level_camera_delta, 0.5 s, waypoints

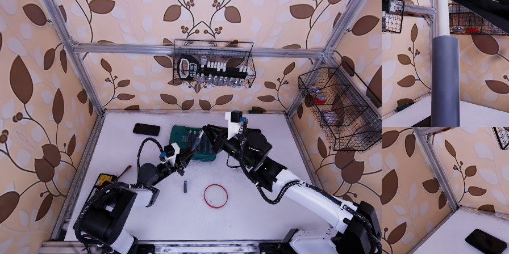R 73 549 444, -73 -2 68, 61 42 67, 8. L 22 657 418, 82 -25 52, 53 0 -85, 13. Camera 909, 2 77 63, 100 -3 0

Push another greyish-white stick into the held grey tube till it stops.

R490520497504502503492 L498498501500497499487
